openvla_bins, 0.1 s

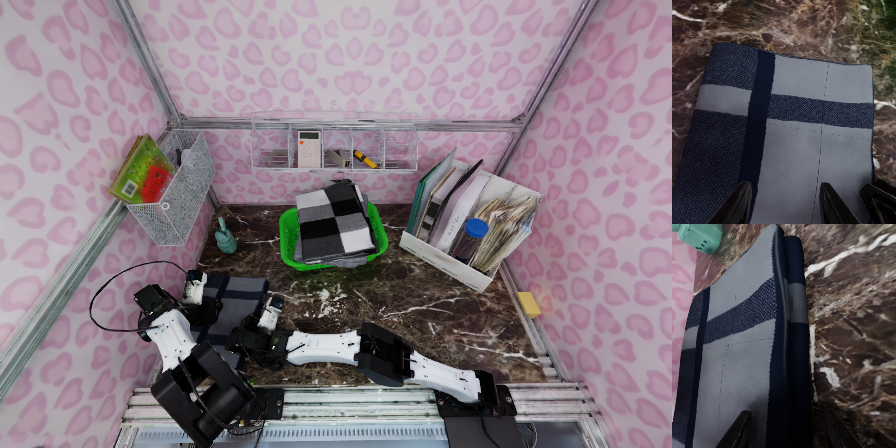R -250 303 866, -42 -13 90, 76 49 43, 45. L -364 242 826, 12 5 99, 99 -10 -12, 45. Camera 882, -1 -65 -76

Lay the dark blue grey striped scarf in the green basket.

128 128 128 128 128 128 116 128 128 128 128 128 128 126
